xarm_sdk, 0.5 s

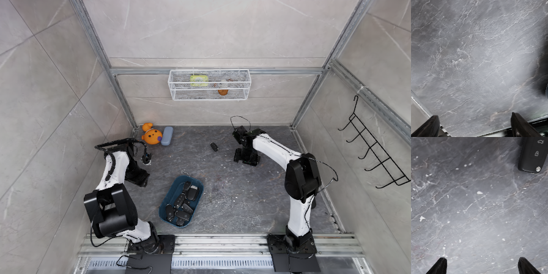R 362 -141 106, 10 -7 -99, -29 -96 4, 68. L 244 394 126, -1 1 -100, -38 -92 0, 68. Camera -118 71 887, 65 0 -76, 0 -100 0
right.set_servo_cartesian([362.2, -140.8, 106.1, 178.0, -6.7, -16.7])
right.set_gripper_position(636)
left.set_servo_cartesian([243.5, 394.0, 126.0, -180.0, 0.8, -22.6])
left.set_gripper_position(633)

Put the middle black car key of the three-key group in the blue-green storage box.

right.set_servo_cartesian([441.1, -243.3, 35.3, 179.6, -9.0, -29.3])
right.set_gripper_position(640)
left.set_servo_cartesian([243.6, 393.9, 126.0, -180.1, 0.9, -22.6])
left.set_gripper_position(637)
